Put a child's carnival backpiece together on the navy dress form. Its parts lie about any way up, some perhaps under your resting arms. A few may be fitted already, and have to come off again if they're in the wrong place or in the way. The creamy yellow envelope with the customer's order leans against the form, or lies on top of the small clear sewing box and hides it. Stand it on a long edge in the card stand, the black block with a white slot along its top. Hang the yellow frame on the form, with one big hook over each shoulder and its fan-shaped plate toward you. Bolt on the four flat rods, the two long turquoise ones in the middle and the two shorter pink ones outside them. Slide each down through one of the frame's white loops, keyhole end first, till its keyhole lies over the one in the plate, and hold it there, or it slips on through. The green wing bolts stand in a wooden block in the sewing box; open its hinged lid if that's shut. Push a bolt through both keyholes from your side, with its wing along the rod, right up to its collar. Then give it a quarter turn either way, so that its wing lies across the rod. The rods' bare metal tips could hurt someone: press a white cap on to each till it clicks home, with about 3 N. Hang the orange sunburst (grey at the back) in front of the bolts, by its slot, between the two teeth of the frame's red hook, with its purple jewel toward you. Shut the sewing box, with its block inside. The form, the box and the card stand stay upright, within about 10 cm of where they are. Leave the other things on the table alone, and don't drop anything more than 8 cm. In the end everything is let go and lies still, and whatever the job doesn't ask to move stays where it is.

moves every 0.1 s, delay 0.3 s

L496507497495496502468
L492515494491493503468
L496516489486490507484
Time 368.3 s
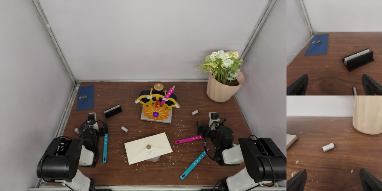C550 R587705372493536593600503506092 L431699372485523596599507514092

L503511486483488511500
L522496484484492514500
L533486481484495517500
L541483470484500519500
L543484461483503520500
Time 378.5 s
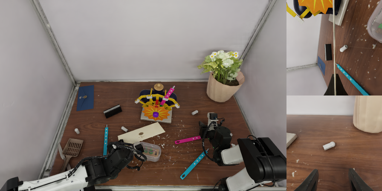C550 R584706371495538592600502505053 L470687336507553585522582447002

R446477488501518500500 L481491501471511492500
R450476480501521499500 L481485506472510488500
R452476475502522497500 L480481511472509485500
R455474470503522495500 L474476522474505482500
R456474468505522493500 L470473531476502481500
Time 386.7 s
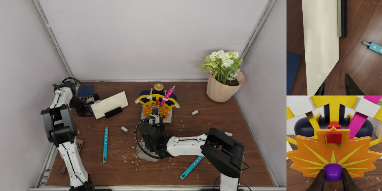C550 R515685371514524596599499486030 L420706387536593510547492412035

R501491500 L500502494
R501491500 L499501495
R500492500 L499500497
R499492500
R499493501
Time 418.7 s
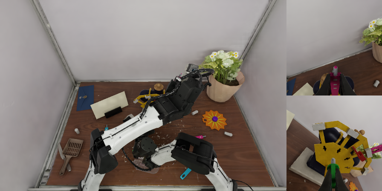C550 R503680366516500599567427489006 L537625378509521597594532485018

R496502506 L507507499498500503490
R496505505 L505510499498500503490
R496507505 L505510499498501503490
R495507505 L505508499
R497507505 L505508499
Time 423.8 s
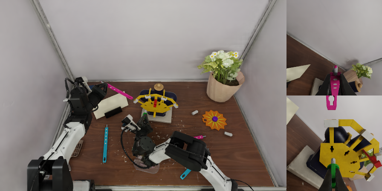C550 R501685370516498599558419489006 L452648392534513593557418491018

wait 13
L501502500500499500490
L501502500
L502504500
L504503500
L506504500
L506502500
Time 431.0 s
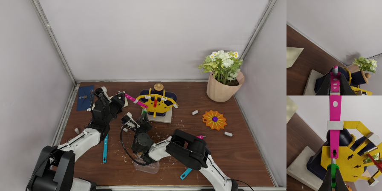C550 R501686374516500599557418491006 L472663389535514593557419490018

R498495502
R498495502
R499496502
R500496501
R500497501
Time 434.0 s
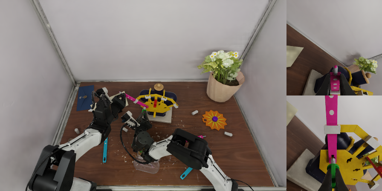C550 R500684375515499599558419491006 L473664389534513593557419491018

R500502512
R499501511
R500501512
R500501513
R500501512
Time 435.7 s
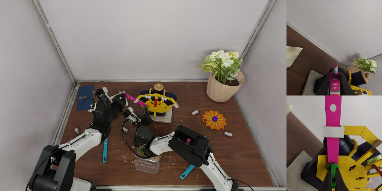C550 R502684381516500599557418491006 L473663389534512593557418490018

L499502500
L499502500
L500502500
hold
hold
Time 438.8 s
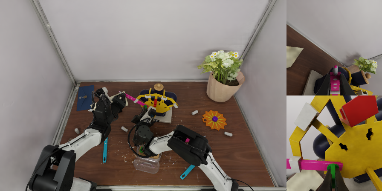C550 R501685382516499599585550487006 L473664389534513593557419490018

hold
hold
hold
hold
hold
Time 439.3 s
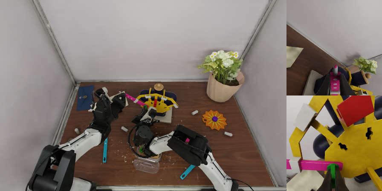C550 R501685382515499599584552488006 L473664389534513593557419490018

hold
R501499500500500499514 L500500500500501500517
R501500500500500499514 L500500500500501500517
R501500500500500499511 L501500500500501500514
R500503497498501498500 L500491501504500499500
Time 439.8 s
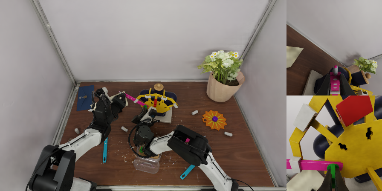C550 R501685382515498599584553489007 L473664389534513593557419491018

R501503497498502498500 L499487502506499498500
R501503497498502498500 L499487502506499498500
R501503497498502498500 L499488502505499498500
R501503497498501498500 L499491501504499498500
R502502493498502499500 L497496497501499499500
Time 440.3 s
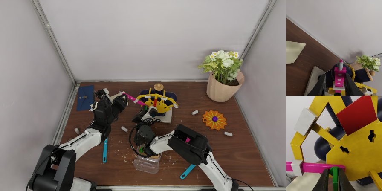C550 R501684383513497599584554490019 L473666388535517592558419493033

R503500490499503499500 L496501493
R502498481500503500500 L493504481497500501500
R497496470 L489503470496500501500
R485503465498496496500 L485516462489502507507
R476508466495491491500 L483536460481504513507
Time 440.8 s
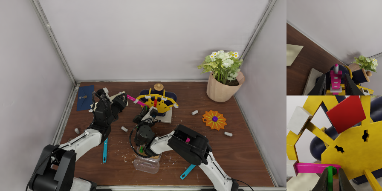C550 R503685382517498599585551486019 L473666388535514592558419491033

R473507481491487489500 L482559468469506521500
R472506494488485487500 L483574474460508526500
R473508503485483488500 L484572476455511529500
R473514505482481488500 L485561475455514529500
R477522504477481490500 L483551468454516528500
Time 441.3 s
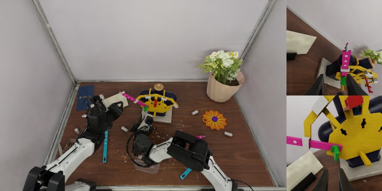C550 R497687372510503599591541490019 L468672376535532588567425500040

R481526502473482491500 L481545460453518527500
R487528493469484493500 L477536453451519526500
R491529485466486495500 L473527449451519524500
R499529474463489495500 L468518448450519523500
R506529467460491495500 L463512447449518522500
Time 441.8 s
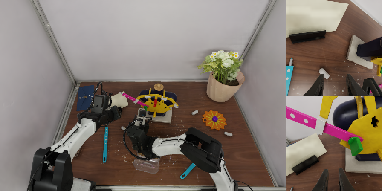C550 R490691373491526596597526502019 L463689374527579556589457517040

R514525458458495495500 L457513459452515519500
R521520452456498495500 L454516470456513517500
R528512443454503495500 L461527474465508512500
R534506436453506494500 L470534475473504508500
R541496427452510492500 L482525469480502505500
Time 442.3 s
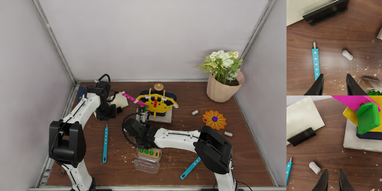C550 R491698364483565574598519505019 L453695369512599507599487511040

R547489421451512490500 L489515469484501504500
R542479426456514492500 L492506473488500503500
R536473432460515494500 L493502478490500503500
R525486452471513496500 L494500480491500502500
R516501468481510497500 L494499481491499502500
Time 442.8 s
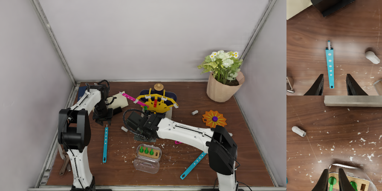C550 R501696343492595531599511490019 L446706367505599486600496508040

R513511480488507496500 L494499481491499502500
R511514486492505496500 L494499482491499502500
R509509491495503497500 L495499482492499502500
R506505494497503498500 L496499484493499502500
R503501497498503499500 L498499488494499501500
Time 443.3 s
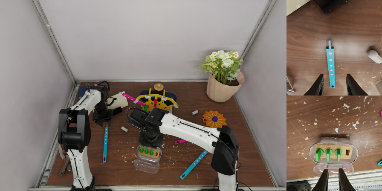C550 R507693330497600505598504478019 L445706366504599484600497508040

R503500498498503499500 L499498493496500501500
R503500498498503499500 L500499497
R503500498499502499500
R502500498 L500500503
R502500498 L501500504
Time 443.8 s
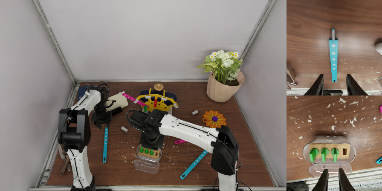C550 R508694329499600502597502477019 L444706361503597477600499508040

R502500499 L501499504
L501498504
L501498503
hold
hold
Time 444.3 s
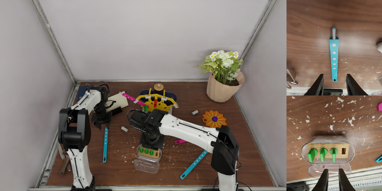C550 R509694329500600501597501476019 L444706361502597476600500508040

hold
R496502502501500501500 L500504504503500500500
R493504503501500503500 L500508509505500499500
R493511503501500503500 L500519506505500499500
R493518503501500503500 L500529502504500500500
R495524502 L500535493501500500500
R494524503 L500535491500500500500
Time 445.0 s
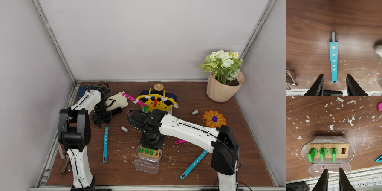C550 R509694329500600501597501476019 L444706363502598478600499508040

R494524503501500502500 L500527492
R495524503 L500520493500500500500
R497521502501500500500 L500512498
R499518501 L500507500
R497512502 L500506499
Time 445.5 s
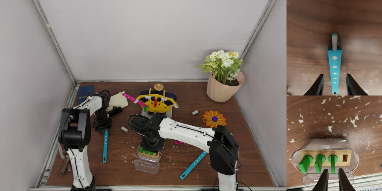C550 R509703328499600501597501476019 L444717359502597477600499508040

R498510502 L500506498
R498508502 L500506498
R498507502 L500505497
R498507501 L500504497
R499507501 L500503499
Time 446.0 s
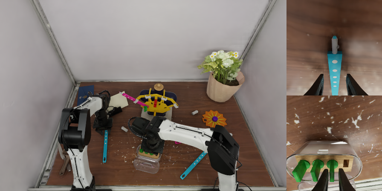C550 R509706328499600501597501476019 L444718359503598478600499508040

R499507501
R500507501
R500505501
R501505501
R501503501
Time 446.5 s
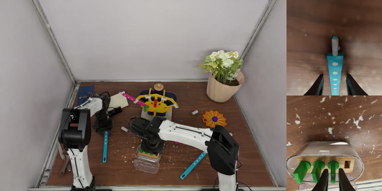C550 R509706328498600501597502475019 L444720359503597478600499508040

hold
hold
hold
hold
R500500500499500500482 L500500499499500500461
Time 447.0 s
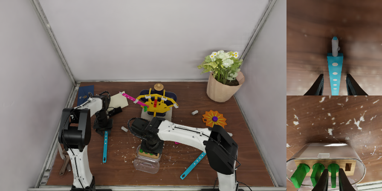C550 R509708328499600501597501475019 L444720359503597478600499508040

R500500500499500500482 L500500499499500500461
R500499500499500500495 L500499499500500500483
R500499499499500500495 L500499499500500500484
R499499499499500500495 L500499499500500500484
L500499499
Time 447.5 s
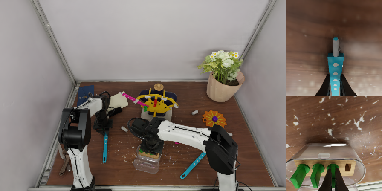C550 R509708329499600501597501475006 L444720359502597478600499508018

L500499500
L500500499
L500499499
R504496496498500498495 L500495495498500500490
R508492494497500496495 L500491491496500500490
R508480494498500497495 L502478494498499500490
R508469495498500497495 L503465497500497500490
R500459512509497502495 L511445512513496499490
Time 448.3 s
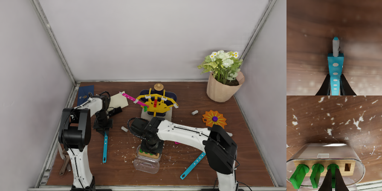C550 R509708328501600501597500475006 L444720359502597478600499508018

R492453529519494507495 L519428527526495498490
R496458545534489509495 L529415534537496496490
R499460557545485511495 L536410538542498495490
R502466562551483508495 L538412539543499494490
R498471566554483505495 L538413542544499494490
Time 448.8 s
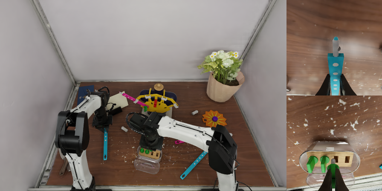C550 R509700330501600503597500476006 L445710359502598482599500511018

R491472567556484501495 L537411543545499493490
R489469565556486499495 L537406543546499492490
R487458558556489497495 L536400542547499491490
R486447552555492497495 L535394541547499490490
R487438542553497496495 L534389538548498489490
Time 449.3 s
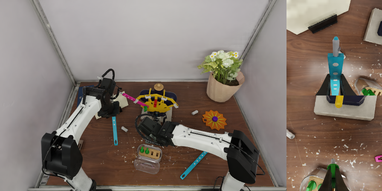C550 R512697348491585552600508504006 L461678369508594533599489506018

R488436533550500495495 L533385536548498488490
R492440522545504494495 L532379532549497486490
R498448514541508493495 L530373529550496485490
R503453505535512493495 L531374523549496483490
R506454499531514495495 L531375518549496482490
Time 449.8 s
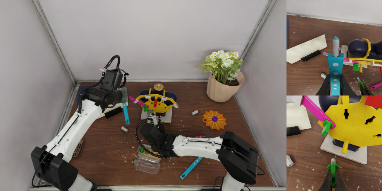C550 R509690363490546588598489517006 L475650379515570570598481497018

R508458494526516498495 L527412510538497485490
R511463490521517500495 L522448505527498488490
R508476491515514501495 L513473501517499492490
R502484494511511502495 L506483500512499495490
R501485506509507505495 L501472499512499494490
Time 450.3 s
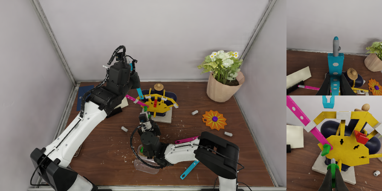C550 R507682365502512599595469501006 L489624386521534592595473488018

R502486514507505506495 L500463499513499493490
R506483514505503507495 L500461498513500493490
R508482513504503507495 L500461498512500493490
R507485508504502506495 L500462498512500493490
R503486503504500506495 L500463498512500493490
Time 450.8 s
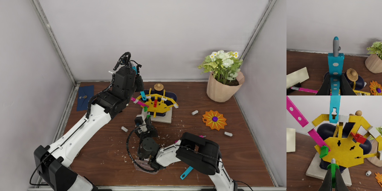C550 R506683366513502599593465489006 L491629387520533592596474489018

R501487501503500506495 L500464498511500493490
R501487500503500506495 L500469498510500494490
R501487500503500505495 L500477500507500496490
R501487500503500505495 L501487501504500498490
R501488500503500505495 L501494501
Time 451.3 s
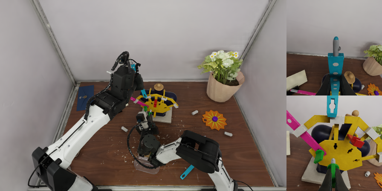C550 R508682369516502599593466486006 L491624386521527594595471487018

R501489500503500504495
R501491500502500503495 L501502501
R501493500 L501503501
R501496500 L501504501
R501496500 L501504501
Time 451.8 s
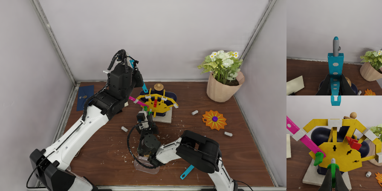C550 R508680369516500599594469485006 L491619386521521595594469486018

R500497500 L501505501
R500497500 L501505501
R500498500 L501505501
L501505501
L501505501
L501504501
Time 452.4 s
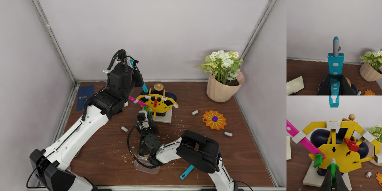C550 R508679369516500599594470485006 L491618386522521595594469486018

L501504501
L501502500
hold
hold
hold
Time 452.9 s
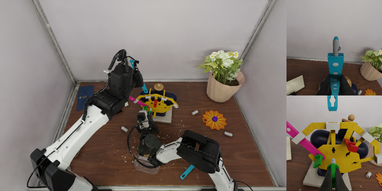C550 R508679369516500599594471485006 L491619386521522595594470486018

hold
L501500500501500499490
hold
L502502500
L502505500
L502508500
L502512500
L501511500
L500508499
